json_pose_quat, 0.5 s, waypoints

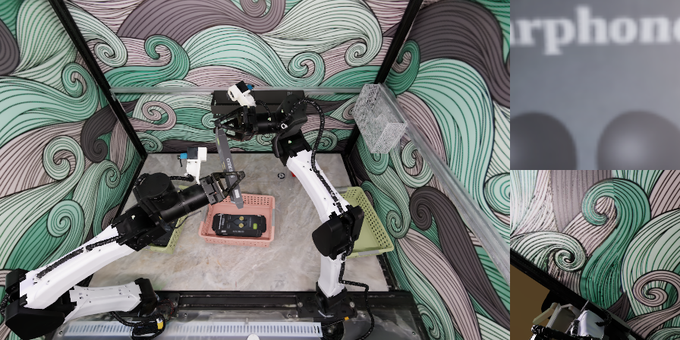R 308 30 537, -26 96 12, 54 25 -81, 58. L 209 -18 455, 49 -87 6, -54 -24 80, 70. Camera -133 -66 883, 65 1 -76, 0 -100 -1
{"right": {"position": [0.308, 0.030, 0.537], "rotation": [0.736, -0.600, -0.286, -0.132], "gripper": 0.058}, "left": {"position": [0.209, -0.018, 0.455], "rotation": [0.614, 0.683, -0.042, 0.394], "gripper": 0.070}}

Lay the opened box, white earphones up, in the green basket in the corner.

{"right": {"position": [0.310, 0.030, 0.536], "rotation": [0.736, -0.599, -0.285, -0.136], "gripper": 0.052}, "left": {"position": [0.209, -0.019, 0.451], "rotation": [0.607, 0.689, -0.045, 0.394], "gripper": 0.066}}
